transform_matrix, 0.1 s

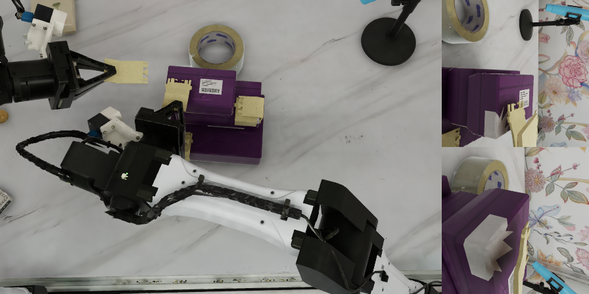R 318 67 179, 88 -27 -39, 39 -5 92, 2. L 366 172 215, 33 -86 -39, -3 -42 91, 2. Camera -1 5 851, 35 -1 -94, -2 -100 0
right matrix: 0.269 0.392 0.880 0.318 0.961 -0.053 -0.270 0.067 -0.060 0.918 -0.391 0.179; gripper: 0.002
left matrix: 0.945 -0.029 0.327 0.366 0.285 -0.423 -0.860 0.172 0.163 0.906 -0.391 0.215; gripper: 0.002

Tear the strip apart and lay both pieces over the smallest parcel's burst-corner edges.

right matrix: 0.256 0.394 0.882 0.320 0.965 -0.046 -0.260 0.067 -0.062 0.918 -0.392 0.170; gripper: 0.000
left matrix: 0.945 -0.029 0.327 0.366 0.285 -0.423 -0.860 0.172 0.164 0.906 -0.391 0.215; gripper: 0.000
